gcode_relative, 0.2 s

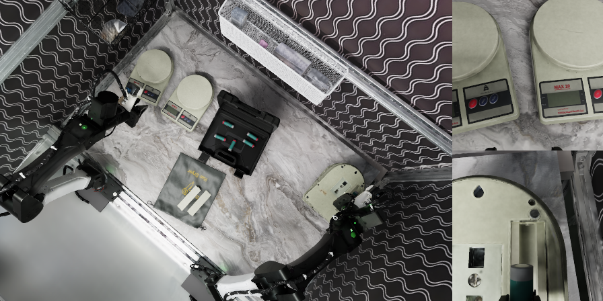R 564 -484 111, 60 -7 -80, -11 -99 1, 14. L 336 321 153, 70 1 -71, 1 -100 0, 35. Camera 309 -103 1096, 10 8 -99, 64 -77 0

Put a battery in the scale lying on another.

T1 G91 G1 X0.0 Y0.0 Z0.0 A0.0 B0.0 C0.0 S6.6
T2 G91 G1 X0.0 Y0.0 Z0.0 A0.0 B0.0 C0.0 S35.2
